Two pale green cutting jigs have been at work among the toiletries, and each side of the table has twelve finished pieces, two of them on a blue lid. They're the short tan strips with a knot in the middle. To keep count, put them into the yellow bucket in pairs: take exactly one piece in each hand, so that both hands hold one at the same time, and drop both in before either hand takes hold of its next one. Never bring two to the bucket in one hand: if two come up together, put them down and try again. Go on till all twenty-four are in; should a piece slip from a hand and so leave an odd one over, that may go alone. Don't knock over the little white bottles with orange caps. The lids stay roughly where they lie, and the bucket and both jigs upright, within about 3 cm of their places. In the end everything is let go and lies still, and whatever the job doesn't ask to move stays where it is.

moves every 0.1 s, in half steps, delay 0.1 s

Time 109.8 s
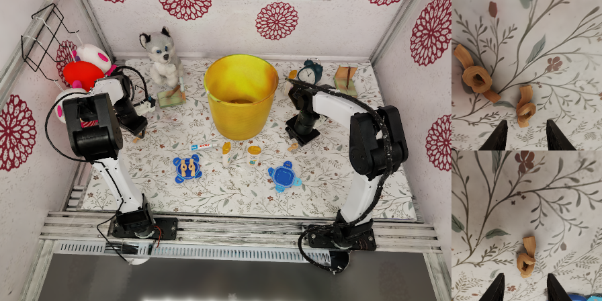C561 R562716375499600500557501418040 L418716386499600499583500445039

R500542498 L500538498
R500534496 L502528496
R500526494 L502520496
R501518492 L502514494
R501518490 L501512492
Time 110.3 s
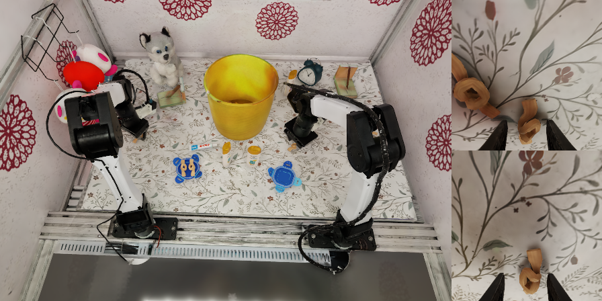C561 R562719376499600502557502418040 L417719387499600500584501445039

R503518488494500498500 L503512490
R503514490 L503512490
R502510494496500498472 L501508492498502500472
R500504496498500500472 L502504496500502500472
R500500498500500500485 L500502498500502500485
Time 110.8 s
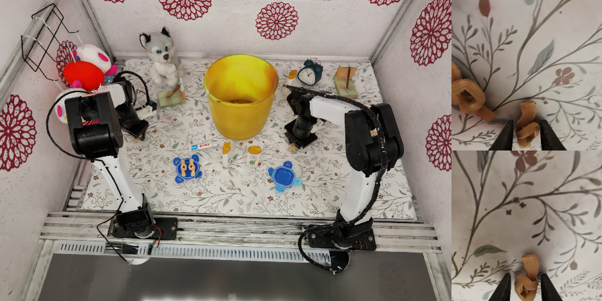C561 R563721375500600499557500418019 L418720386499600500583500445019

R502500498500500500494 L502502498500502500493
R500500498500500500494 L502502496498502500493
R500500498500500500494 L502502496498500500493
R500480498500500500504 L502482496
R500460498 L502462496
R500424498 L500426498
R500388502 L500390502
R498368506 L498370506
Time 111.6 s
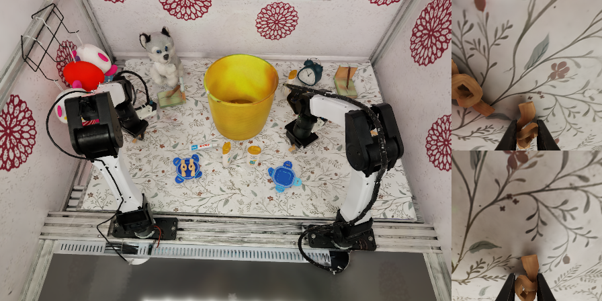C561 R563716375500600497557497418019 L418716386500600497583499445019

R500366500 L500364500
R503406490 L503404490
R505444482 L505442484
R505470482 L507468482
R503474490 L505474488
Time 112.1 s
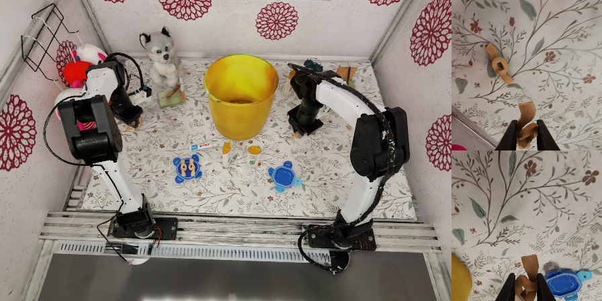C561 R562703375500600498557498418019 L417702387499600499583500445019

R502474496 L504474496
R500474500 L504474500
R500476502 L502474502
R498478504506500502500 L500478504506500500490
R498488504 L500486504
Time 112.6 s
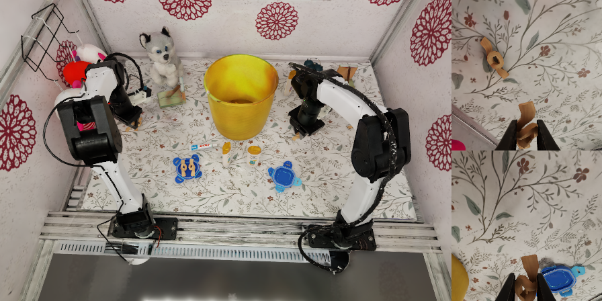C561 R562700375500600499557499418019 L417699386499600499583500445019

R500496502 L502496502
hold
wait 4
R499480510508494503500 L517482513508500498490
R497456518516488505500 L534462524516498495490
R492412535533478508500 L565424542529496490490
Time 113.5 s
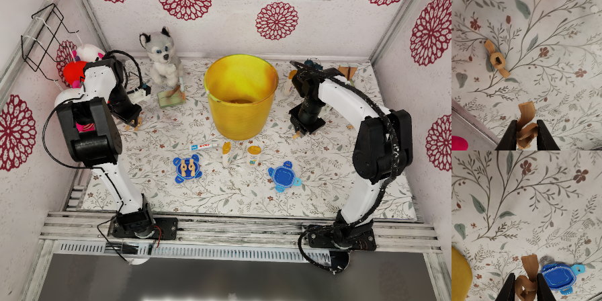C561 R562696376499600503559503420019 L420696388501600503583501445019

R487378547545468511500 L592394554539492486490
R481360551551462511500 L608376557545490481490
R475360552553458509500 L612374555545486477490
R465370550550454505500 L611382549540486473490
R457376551550452501500 L611386549538484472490
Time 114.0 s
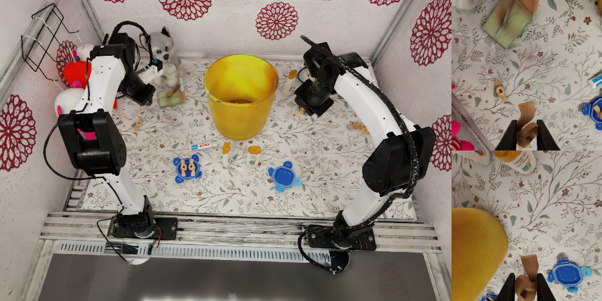C561 R559669386489593534573530439019 L441673397511595530585507447019

R443380554554448499500 L615388549538484470490
R431378556558446496500 L619386549540484469490
R413388558558442492500 L625386548540486467490
R404394562559440488500 L629386550540486467490
R394428565555438481500 L637400548536486466490
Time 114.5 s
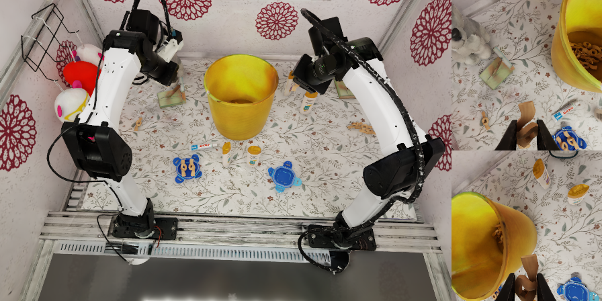C561 R549649393479581555587541473019 L464654402524584548587503451019

R388462569550438473500 L645414547532486466490
R382516572538438466500 L647466547520486473490
R378546570534438462500 L649510549511486477490
R390566561526442462500 L625562546497486488490
R403574552522446465500 L601588544492486495490
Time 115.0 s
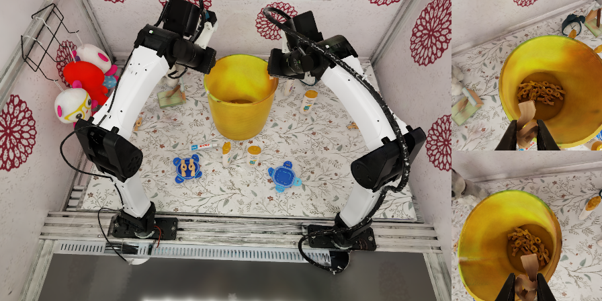C561 R529653402471575559596523518019 L497650404537576553586493450019

R428560541516460475500 L561574540494486498490
R446546533513470483500 L536558536498486500490
R460530527511480489533 L518538531502488500522
R467524522510486493533 L512532529504490500522
R471518520508490498520 L512528527504494500516
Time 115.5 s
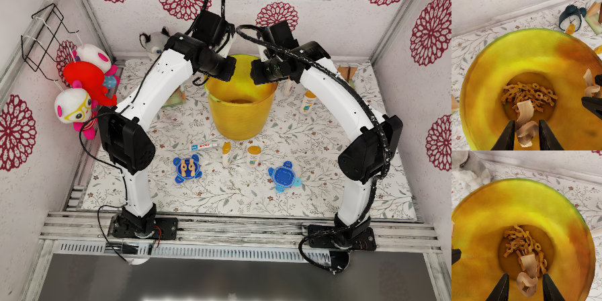C561 R524659404471576558594512532050 L502657406535578551588490454039

R473518518506492500500 L512526525504494502500
R473518518504494500500 L509522523
R473520516504494500500 L509522523
R475520516504494502500 L509522523
R475516516504494502500 L509522523
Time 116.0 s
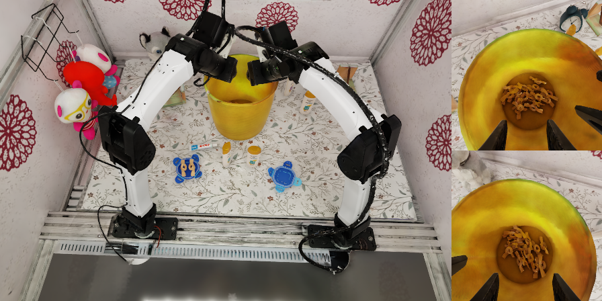C561 R523659405471576558594511533051 L502657406535578552589491455039

R477514511 L507520520
R485512509 L505514514
R490506503 L501504508
L500498504
hold
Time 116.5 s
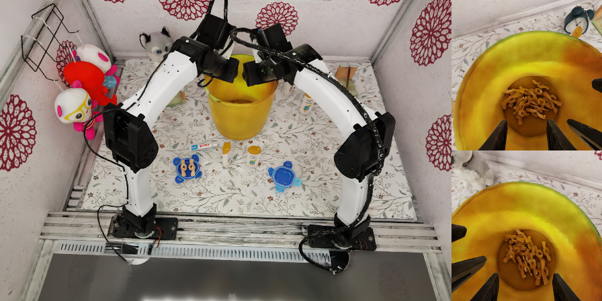C561 R520662407469575559593510535051 L503660409533577554590492456039

hold
hold
hold
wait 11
R520476503506496494500 L484478501502500500500
R541454507511490489500 L466458506508498499500
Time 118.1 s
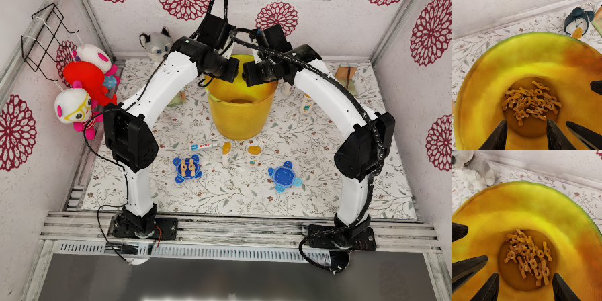C561 R520662407469575558593510536051 L503660409533577554590492456039

R585428517521480479500 L429434512512494499500
R622400524528472470500 L393408523516490499500
R658406524526468464500 L363412523512488501500
R667428516521464459500 L353428517508490503500
R664476502507460455500 L358476505497492508500
